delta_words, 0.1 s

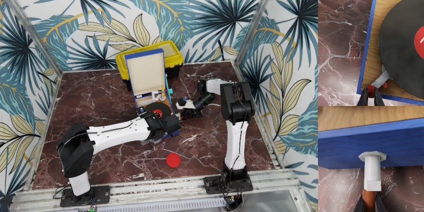R 117 857 488, -67 68 -29, -25 17 95, 15. L -63 772 364, -22 86 46, 90 0 43, 11. Camera 882, -1 84 55, 100 1 0

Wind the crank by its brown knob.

R right 4 up 8 near 32 tipnear 5 tipright 1 close 15 L left 2 down 16 near 9 tipnear 4 cw 1 tipleft 2 close 11
